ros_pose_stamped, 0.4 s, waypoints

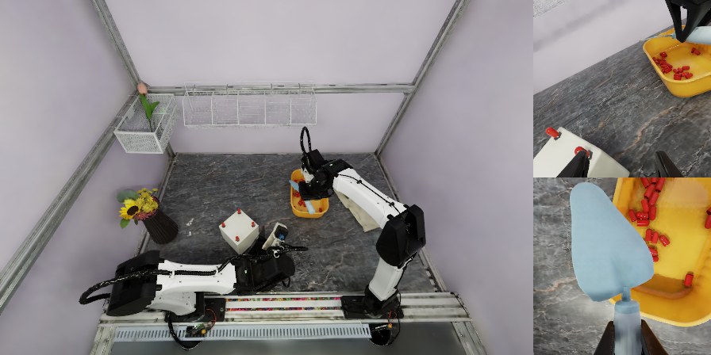R 363 -102 152, 26 17 -95, 17 -98 -13, 19. L 204 48 170, 95 -13 -29, -24 -89 -39, 47. Camera -124 60 877, 63 -1 -78, -2 -100 0
right_pose: {position: {x: 0.3627, y: -0.1017, z: 0.1516}, orientation: {x: -0.984, y: -0.078, z: -0.137, w: 0.077}}
right_gripper: {position: 0.0190}
left_pose: {position: {x: 0.2035, y: 0.0477, z: 0.1701}, orientation: {x: -0.772, y: 0.218, z: -0.592, w: 0.084}}
left_gripper: {position: 0.0472}

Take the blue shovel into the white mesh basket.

right_pose: {position: {x: 0.3530, y: -0.0505, z: 0.1554}, orientation: {x: -0.990, y: 0.006, z: -0.118, w: 0.076}}
right_gripper: {position: 0.0071}
left_pose: {position: {x: 0.2212, y: 0.0371, z: 0.1831}, orientation: {x: -0.761, y: 0.173, z: -0.622, w: 0.062}}
left_gripper: {position: 0.0476}
